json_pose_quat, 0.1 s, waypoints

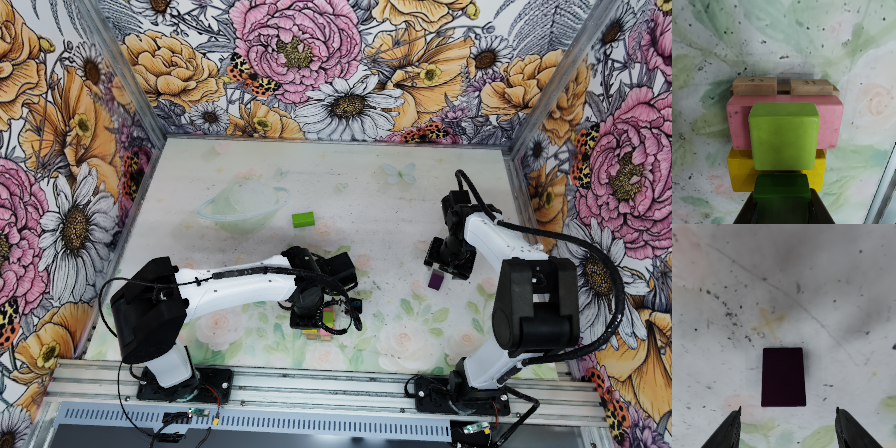R 283 -284 54, -1 0 -100, -36 -93 0, 59. L 149 39 69, 0 1 -100, -100 0 0, 28. Camera -106 -24 897, 52 1 -85, 4 -100 1
{"right": {"position": [0.283, -0.284, 0.054], "rotation": [0.000, 0.983, -0.182, -0.003], "gripper": 0.059}, "left": {"position": [0.149, 0.039, 0.069], "rotation": [0.004, -0.708, 0.706, 0.003], "gripper": 0.028}}

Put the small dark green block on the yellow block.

{"right": {"rotation": [-0.002, 0.984, -0.180, 0.000]}, "left": {"position": [0.148, 0.036, 0.066], "rotation": [0.002, -0.708, 0.707, -0.003], "gripper": 0.017}}
